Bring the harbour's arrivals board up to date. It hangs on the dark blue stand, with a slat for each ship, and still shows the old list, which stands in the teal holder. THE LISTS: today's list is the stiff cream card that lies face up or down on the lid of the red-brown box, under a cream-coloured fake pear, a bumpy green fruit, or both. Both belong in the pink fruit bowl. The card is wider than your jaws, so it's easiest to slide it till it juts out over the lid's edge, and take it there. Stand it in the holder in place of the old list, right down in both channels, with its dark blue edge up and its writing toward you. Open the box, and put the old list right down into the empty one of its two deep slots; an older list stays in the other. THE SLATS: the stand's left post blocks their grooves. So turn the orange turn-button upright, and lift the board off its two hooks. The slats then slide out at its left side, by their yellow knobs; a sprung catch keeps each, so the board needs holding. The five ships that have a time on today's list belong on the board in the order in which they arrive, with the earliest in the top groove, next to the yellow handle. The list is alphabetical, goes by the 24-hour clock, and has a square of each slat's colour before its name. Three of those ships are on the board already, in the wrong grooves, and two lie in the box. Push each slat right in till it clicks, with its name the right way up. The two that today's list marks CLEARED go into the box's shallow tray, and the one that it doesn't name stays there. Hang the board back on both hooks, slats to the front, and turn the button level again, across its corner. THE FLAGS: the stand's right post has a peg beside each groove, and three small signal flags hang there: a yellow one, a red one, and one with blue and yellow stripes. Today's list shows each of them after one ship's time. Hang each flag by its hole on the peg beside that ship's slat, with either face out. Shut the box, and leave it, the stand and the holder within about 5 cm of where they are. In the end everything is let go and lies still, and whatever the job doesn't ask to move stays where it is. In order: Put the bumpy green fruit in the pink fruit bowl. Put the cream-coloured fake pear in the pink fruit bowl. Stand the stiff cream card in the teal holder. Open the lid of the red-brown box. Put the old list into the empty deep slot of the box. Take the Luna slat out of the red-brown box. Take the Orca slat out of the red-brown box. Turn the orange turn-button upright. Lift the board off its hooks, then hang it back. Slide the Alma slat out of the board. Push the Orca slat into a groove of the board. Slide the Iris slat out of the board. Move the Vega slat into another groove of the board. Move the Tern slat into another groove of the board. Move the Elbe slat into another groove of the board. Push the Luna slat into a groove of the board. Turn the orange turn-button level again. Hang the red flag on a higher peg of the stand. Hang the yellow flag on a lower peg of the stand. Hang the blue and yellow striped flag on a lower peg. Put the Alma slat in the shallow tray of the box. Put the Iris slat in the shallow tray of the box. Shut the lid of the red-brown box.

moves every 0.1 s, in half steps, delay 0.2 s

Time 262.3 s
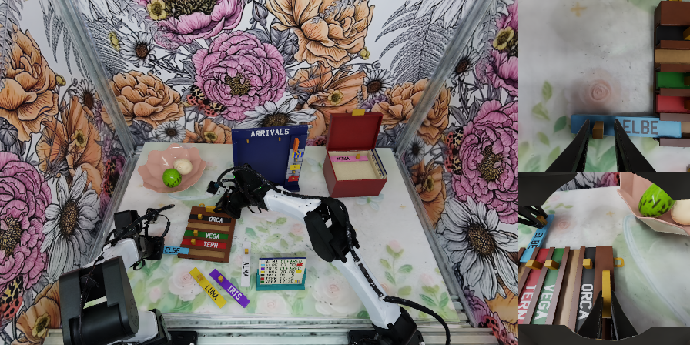C550 R468717391422562508511501599010 L421721355505588548599501488029

R504502505
R503502503 L493500501500498500540
R503502503 L486500502501498502540
R503502503 L479500503500500503540
R504502505 L476500502501502504523
R503502503 L477500504501502504514
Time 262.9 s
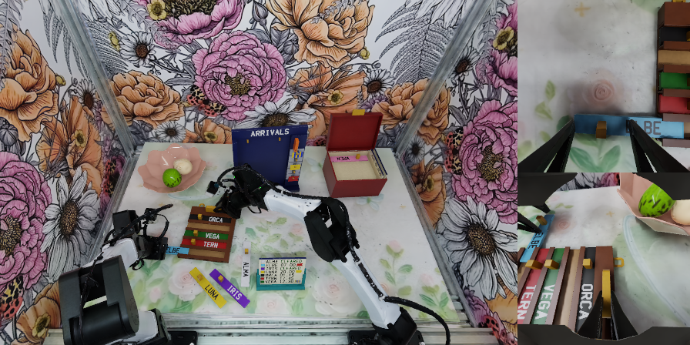C550 R468717391422562508511501599010 L420721355504588548599501490068

R503502503 L479500503
R503502503 L485500504
R503502503 L485500504501504504500
R504502505 L487500503
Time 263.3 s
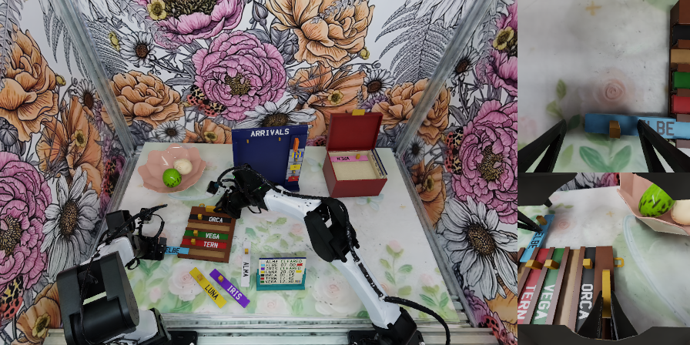C550 R468717391422562508511501599010 L415721355503588547600502490090

R504502505 L487500503
R504502505 L485500504
R503502503 L484500506501502504500
R503502503 L487500503
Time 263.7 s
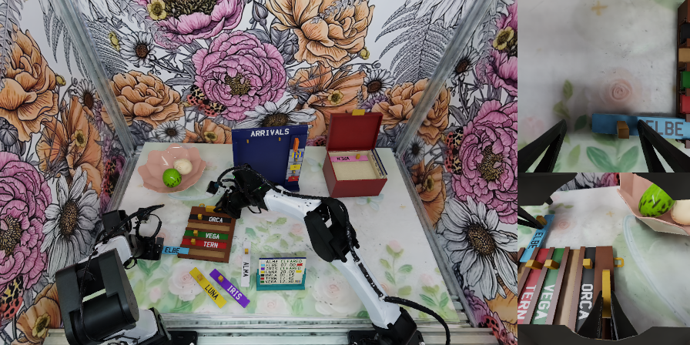C550 R468717391422562508511501599010 L413721355502588547599504490090

R503502503 L491500502
R503502503 L494500502
R503502503 L497500503
R503502503
